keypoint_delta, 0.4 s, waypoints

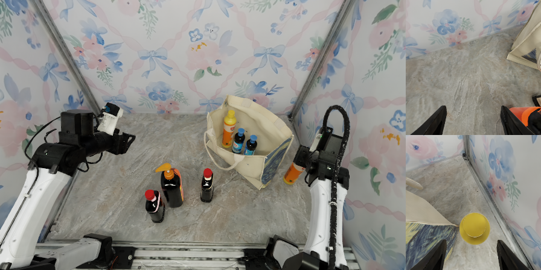R 390 607 404, 31 67 68, 91 1 -42, 58. L -273 530 438, 30 59 75, 93 2 -38, 65. Camera 856, 0 77 64, 100 0 0

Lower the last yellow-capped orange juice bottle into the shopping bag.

R518527526498498504506497499 L500500500496500502505500499
